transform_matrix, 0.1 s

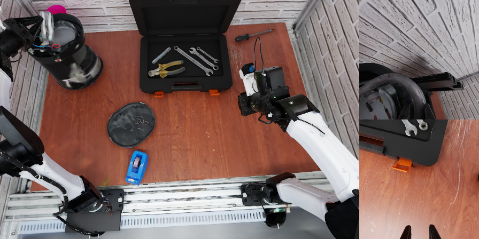R 306 -217 165, 53 16 -83, 28 -96 -1, 18. L 519 427 312, 83 -53 -14, -21 -54 82, 14. Camera -21 19 856, 35 -2 -94, -4 -100 1
right matrix: 0.799 0.282 0.531 0.306 0.232 -0.960 0.160 -0.217 0.554 -0.005 -0.832 0.165; gripper: 0.018
left matrix: 0.509 -0.212 0.834 0.519 0.652 -0.538 -0.534 0.427 0.563 0.815 -0.136 0.312; gripper: 0.014

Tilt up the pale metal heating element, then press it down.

right matrix: 0.800 0.282 0.530 0.306 0.232 -0.959 0.160 -0.217 0.554 -0.005 -0.832 0.165; gripper: 0.019
left matrix: 0.513 -0.195 0.836 0.519 0.641 -0.561 -0.524 0.426 0.571 0.805 -0.163 0.309; gripper: 0.009
